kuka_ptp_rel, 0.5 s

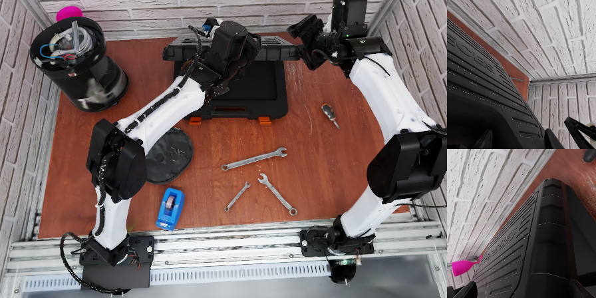R joints 5 105 95 -30 -17 58, 515 -208 242, 68 36 -63, -40 -54 -74, 75. L joints -38 123 108 -9 -5 -72, 505 -82 246, 76 -50 -42, 14 -50 86, 43. Camera -21 19 856, 35 -2 -94, -4 -100 1

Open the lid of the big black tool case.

R: PTP_REL {A1 -0.90, A2 10.04, A3 20.33, A4 -10.70, A5 1.84, A6 -0.97}
R: GRIP(75.2)
L: PTP_REL {A1 2.65, A2 7.25, A3 15.50, A4 -7.73, A5 -0.87, A6 0.81}
L: GRIP(42.1)
